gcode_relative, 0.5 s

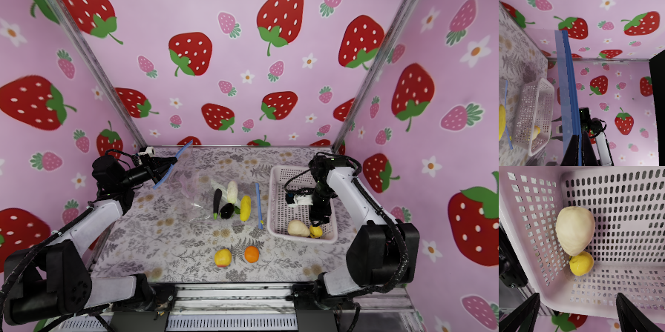R 242 -299 152, -14 -2 -99, 97 -20 -13, 80. L 380 213 307, 56 -83 -1, 2 0 100, 3. Camera -51 -55 796, 64 0 -77, -1 -100 0

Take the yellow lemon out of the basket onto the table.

T1 G91 G1 X-3.9 Y-19.0 Z-8.0 A0.6 B0.5 C-0.2 S72.7
T2 G91 G1 X0.0 Y0.0 Z0.0 A0.0 B0.0 C0.0 S0.0
